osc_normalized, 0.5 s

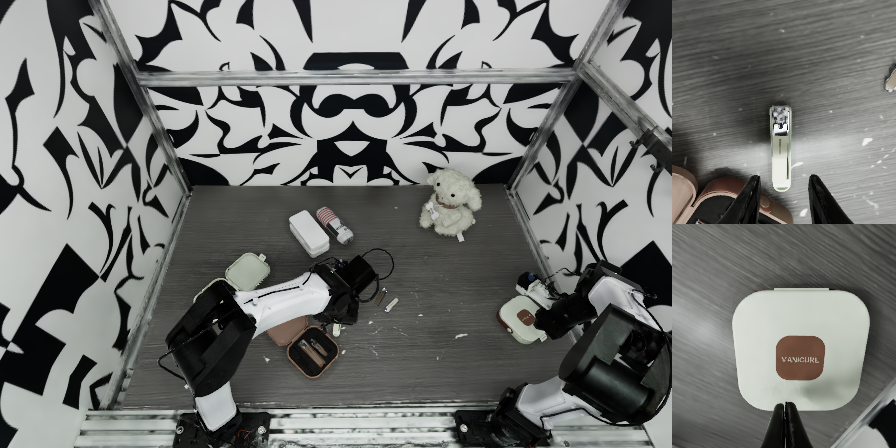R 216 -447 62, 15 9 -99, 52 -85 0, 0. L 250 51 56, 23 -7 -97, -14 -99 3, 32. Camera -122 67 885, 63 -1 -78, -1 -100 1

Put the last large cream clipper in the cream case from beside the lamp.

[0.000, -0.002, 0.000, -0.003, -0.002, 0.000, 1.00, 0.004, 0.000, -0.002, 0.000, 0.006, 0.001, 0.28]
